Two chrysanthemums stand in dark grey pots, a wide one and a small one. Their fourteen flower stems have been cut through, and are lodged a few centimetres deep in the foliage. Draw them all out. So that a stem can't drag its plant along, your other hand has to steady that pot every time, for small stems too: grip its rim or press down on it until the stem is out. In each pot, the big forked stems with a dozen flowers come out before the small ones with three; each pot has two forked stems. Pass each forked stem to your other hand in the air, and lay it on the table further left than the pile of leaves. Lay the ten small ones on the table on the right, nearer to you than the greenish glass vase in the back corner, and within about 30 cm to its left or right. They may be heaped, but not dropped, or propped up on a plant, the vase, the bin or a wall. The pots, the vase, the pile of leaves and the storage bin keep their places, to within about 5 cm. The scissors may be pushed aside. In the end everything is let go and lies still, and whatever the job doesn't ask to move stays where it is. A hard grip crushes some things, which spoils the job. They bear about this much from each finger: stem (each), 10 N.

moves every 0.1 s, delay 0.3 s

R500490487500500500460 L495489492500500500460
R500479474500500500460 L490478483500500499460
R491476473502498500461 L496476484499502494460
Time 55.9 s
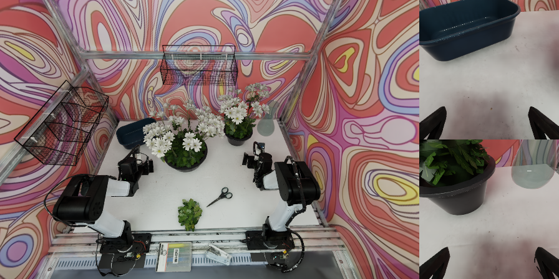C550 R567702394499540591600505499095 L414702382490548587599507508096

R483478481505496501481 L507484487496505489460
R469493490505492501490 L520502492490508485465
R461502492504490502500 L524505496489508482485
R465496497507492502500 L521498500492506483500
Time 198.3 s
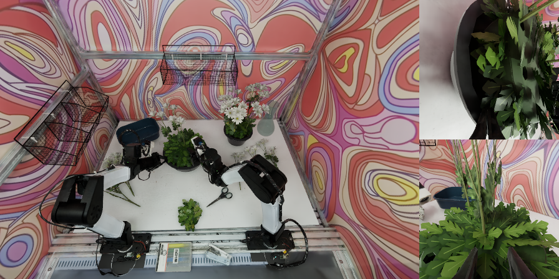C550 R480679389437513577578501563031 L450693379563553557566425496004

R493486497506498504500 L496520488490498502500
R495487496505499504500 L496520488490498502500
R496487497505499504500 L496520488490498502500
R496487497505499504500 L496520488490498502500
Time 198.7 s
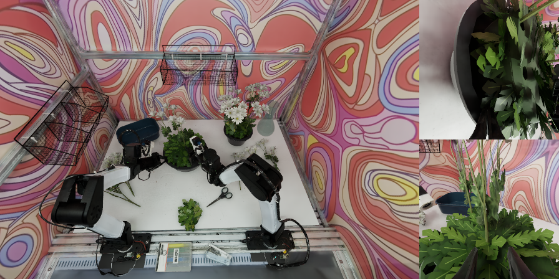C550 R478678390436508576577500564031 L450693379563553557566425496004

R496487497505499504500 L496520488490498502500
R497489497504499503500 L496520488490498502500
R498492498503499502500 L496520488490498502500
R499496499 L496520488490498502500
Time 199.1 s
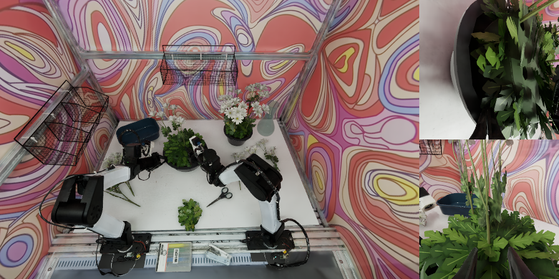C550 R477677389436506576576500565031 L450693379563553557566425496004

L496520488490498502500
L496520488490498502500
L496520488490498502500
L496520488490498502500
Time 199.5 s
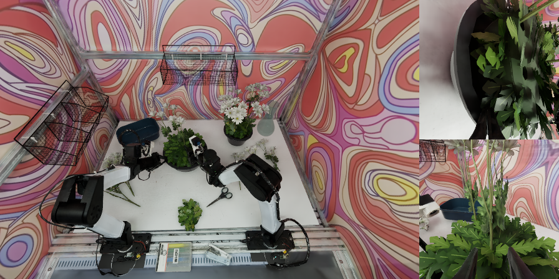C550 R476674389435502576576500565031 L450693379563553557566425496004

L496520488490498502500
L496520488490498502500
L496520488490498502500
L496520488490498502500
L496520488490498502500
L496520488490498502500
L496520488490498502500
R495501506 L496520488490498502500
R491502511500500499500 L496520488490498502500
R488501514 L496520488490498502500
R490502513500500498500 L496520488490498502500
R494502510 L496520488490498502500
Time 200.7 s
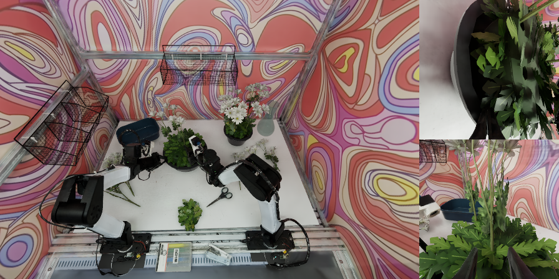C550 R475674390435502576576500565031 L450693379563553557566425496004

R495502509 L496520488490498502500
R496502509 L496520488490498502500
R496502509 L496520488490498502500
R497502509 L496520488490498502500
